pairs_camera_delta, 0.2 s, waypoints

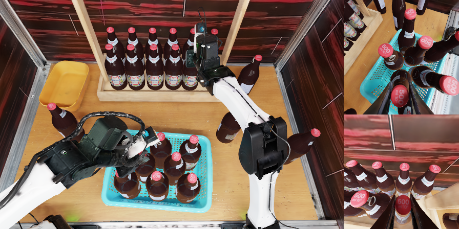R 88 -248 853, -12 -60 79, 99 -9 8, 28. L -87 118 666, 54 14 83, 44 80 -42, 35. Camera 867, 3 -48 -88

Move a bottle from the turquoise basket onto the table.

R: position x=+2 y=+3 z=+6 rotation rx=-0.6 ry=+0.1 rz=+1.3 grip=-28 | L: position x=+0 y=+0 z=+2 grip=-14
